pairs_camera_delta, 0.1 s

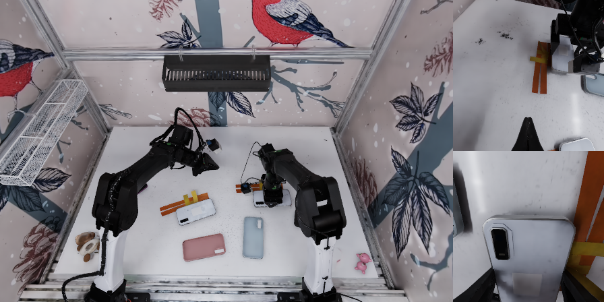R 170 181 974, 2 65 76, -3 -76 65, 72. L -42 63 962, 80 31 51, 16 71 -69, 0. Camera 912, -1 -62 -78

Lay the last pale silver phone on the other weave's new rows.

R: position x=-7 y=-9 z=+2 rotation rx=+1.3 ry=-0.3 rz=-0.1 grip=-11 | L: position x=+0 y=+0 z=+0 rotation rx=+0.0 ry=+0.1 rz=+0.0
